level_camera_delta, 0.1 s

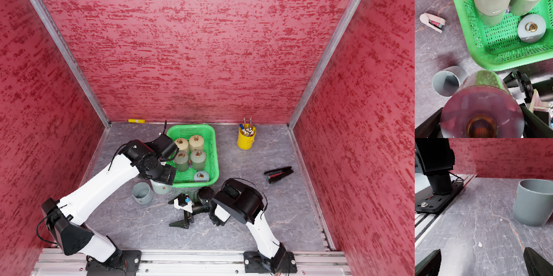R -145 869 270, -97 17 -17, -17 2 99, 88. L -178 699 360, 0 97 24, 98 6 -21, 81. Camera 923, 1 78 62, 100 -1 0

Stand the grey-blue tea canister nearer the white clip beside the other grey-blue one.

R500500500500500500501 L491503475505524493459
